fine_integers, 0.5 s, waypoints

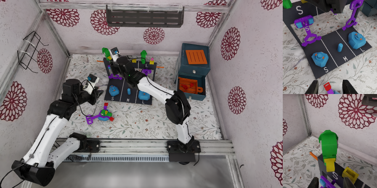R 444 123 291, 79 56 -27, 57 -82 -1, 35. L 257 190 258, 67 -47 -58, -57 -82 -1, 37. Camera -150 -33 972, 48 -1 -88, 0 -100 2
44365,12303,29059,-21433,-6703,-16202,3471,25714,19039,25843,24510,-7741,12746,3663

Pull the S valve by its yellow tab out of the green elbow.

44121,12301,28168,-21745,-7051,-15829,3370,25703,19024,25841,24513,-7743,12716,3628
